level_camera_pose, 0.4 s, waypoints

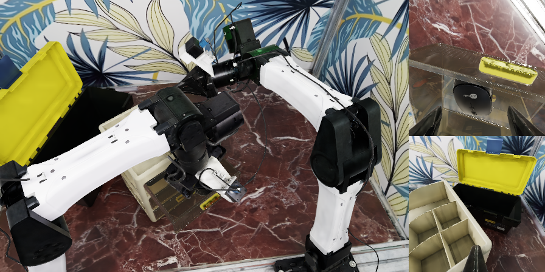R -61 477 507, -94 32 -10, -11 -2 99, 0. L -10 549 305, 11 98 15, -62 18 -76, 77. Camera 774, 0 80 60, 100 0 0
R485619377406532490489498599000 L497637326511598515438518424077

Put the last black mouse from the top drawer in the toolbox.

R486622378407537493493501600000 L497645329507599515435516426078
